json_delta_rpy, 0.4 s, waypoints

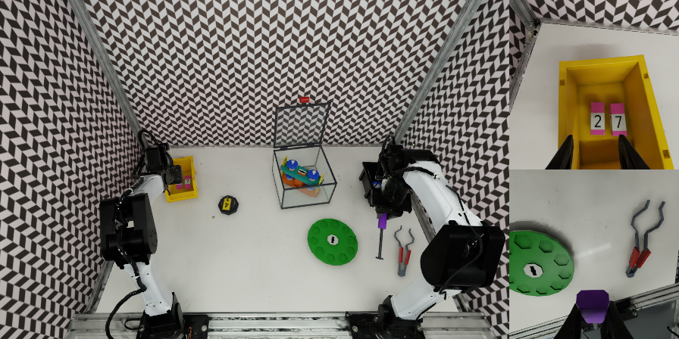R 280 -331 170, -7 -9 -99, -29 -95 11, 21. L 500 385 109, 68 9 -72, 13 -99 0, 42. Camera -117 62 886, 63 1 -77, 0 -100 -1

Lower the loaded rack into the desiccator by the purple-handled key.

{"right": {"position": {"x": -45.9, "y": -18.3, "z": -96.5}, "rotation": {"roll": 9.4, "pitch": 14.1, "yaw": 6.6}, "grip": 0.05}, "left": {"position": {"x": 0.0, "y": 0.1, "z": -0.3}, "rotation": {"roll": 0.0, "pitch": 0.0, "yaw": 0.1}}}
